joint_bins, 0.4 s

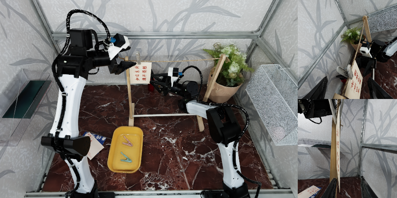R joints 21 130 90 75 -52 25, 474 24 317, 19 92 34, 97 -22 5, 40. L joints -7 109 142 -57 52 44, 423 119 489, 46 -85 -26, -85 -33 -41, 67. Camera -123 50 886, 64 0 -77, -1 -100 0

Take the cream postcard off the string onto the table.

129 162 188 124 111 134 110 120 133 129 134 120 124 187
